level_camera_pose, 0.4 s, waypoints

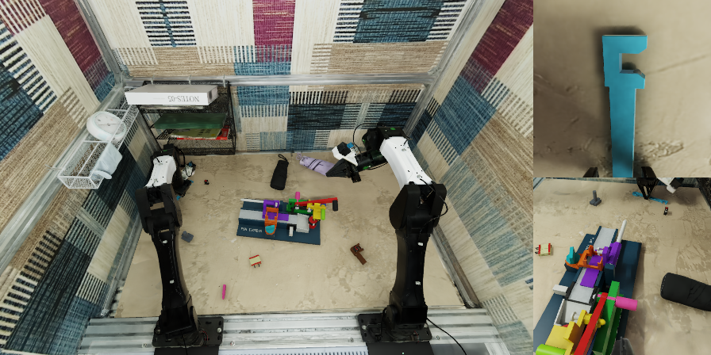R 212 651 544, -88 46 -7, -9 -2 100, 0. L -379 847 607, -14 99 9, 90 16 -40, 26. Camera 863, -1 78 63, 100 1 0
R553663386412546493491498600000 L405712402486599509590516460026

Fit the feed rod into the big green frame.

R553663385412547491492502600000 L405712401486599507590516460015
